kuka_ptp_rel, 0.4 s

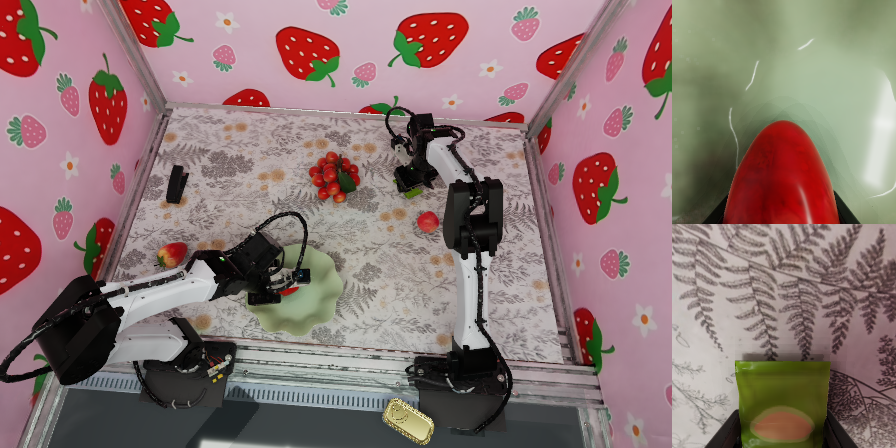R joints 11 140 116 -57 -4 -20, 497 -196 16, 15 11 -98, 51 -86 -2, 48. L joints -43 71 30 -27 4 40, 172 126 37, 23 -32 -92, -97 -14 -19, 54. Camera -137 -30 959, 47 3 -88, 7 -100 1

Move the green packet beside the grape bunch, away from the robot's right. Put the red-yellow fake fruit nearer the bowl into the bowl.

R: GRIP(43.9)
L: GRIP(48.9)
